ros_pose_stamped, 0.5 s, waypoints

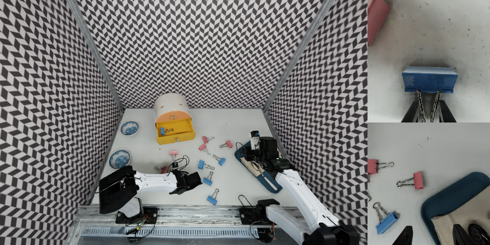R 295 -276 152, 70 7 -71, 10 -99 0, 46. L 144 107 22, 32 9 -94, 21 -98 -2, 20. Camera -103 64 880, 63 1 -78, 1 -100 -1
right_pose: {position: {x: 0.2950, y: -0.2759, z: 0.1524}, orientation: {x: -0.923, y: -0.047, z: -0.381, w: 0.020}}
right_gripper: {position: 0.0461}
left_pose: {position: {x: 0.1445, y: 0.1074, z: 0.0220}, orientation: {x: -0.980, y: -0.100, z: -0.168, w: 0.029}}
left_gripper: {position: 0.0204}

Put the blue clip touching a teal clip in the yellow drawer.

right_pose: {position: {x: 0.2945, y: -0.2764, z: 0.1523}, orientation: {x: -0.923, y: -0.047, z: -0.380, w: 0.021}}
right_gripper: {position: 0.0463}
left_pose: {position: {x: 0.1793, y: 0.0996, z: 0.1048}, orientation: {x: -0.982, y: 0.050, z: -0.179, w: 0.043}}
left_gripper: {position: 0.0047}
